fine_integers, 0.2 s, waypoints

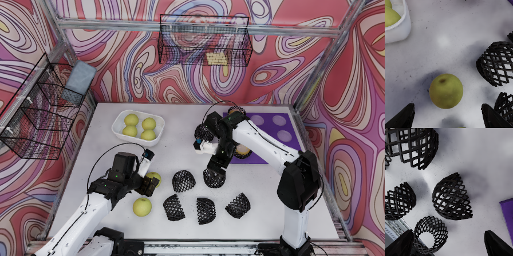R 277 -66 140, -11 7 -99, 89 -44 -14, 87. L 243 210 115, 54 -32 -78, -51 -86 0, 83. Camera -121 54 886, 62 -2 -78, 1 -100 3
27700,-6604,14040,-25620,-15926,877,8735,24346,20974,11540,27091,-7372,9588,8294

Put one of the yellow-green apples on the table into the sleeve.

27568,-6545,13996,-26705,-12176,1612,8784,24362,20976,11555,27089,-7371,9599,8376
